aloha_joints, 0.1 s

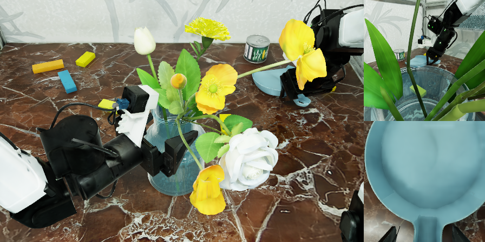R joints -6 110 69 -27 -8 -17, 422 -330 33, 39 9 -92, 22 -98 -1, 65. L joints -60 90 15 75 -13 0, 210 -10 161, 64 -77 -1, -77 -64 0, 91. Camera -187 -5 562, 71 -4 -71, -5 -100 0
[-1.047, 1.563, 0.261, 1.304, -0.219, 0.008, 0.95, -0.109, 1.914, 1.205, -0.470, -0.139, -0.303, 0.67]

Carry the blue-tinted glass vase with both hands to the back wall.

[-1.047, 1.563, 0.261, 1.304, -0.219, 0.008, 0.95, -0.111, 1.907, 1.203, -0.471, -0.139, -0.306, 0.67]
